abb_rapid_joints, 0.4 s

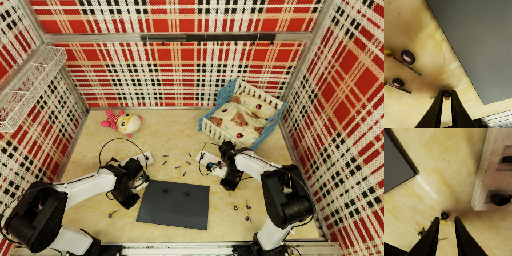R joints 18 96 55 -48 0 -40, 262 -218 26, 1 0 -100, 85 -53 1, 26. L joints -28 86 42 -48 -1 12, 190 210 17, -2 3 -100, -63 -78 -1, 13. Camera -118 -56 885, 64 0 -77, 0 -100 0
T_ROB_R: MoveAbsJ [18.1,96.1,55.4,-48.2,0.0,-40.0], vmax, fine, tool0;
T_ROB_R: g_MoveTo 25.8;
T_ROB_L: MoveAbsJ [-27.6,86.0,42.1,-47.5,-0.9,11.7], vmax, fine, tool0;
T_ROB_L: g_MoveTo 12.9;

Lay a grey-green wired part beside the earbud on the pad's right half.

T_ROB_R: MoveAbsJ [18.5,97.7,53.2,-45.0,0.0,-39.4], vmax, fine, tool0;
T_ROB_R: g_MoveTo 25.9;
T_ROB_L: MoveAbsJ [-36.5,86.5,57.9,-61.1,-0.1,5.6], vmax, fine, tool0;
T_ROB_L: g_MoveTo 8.2;
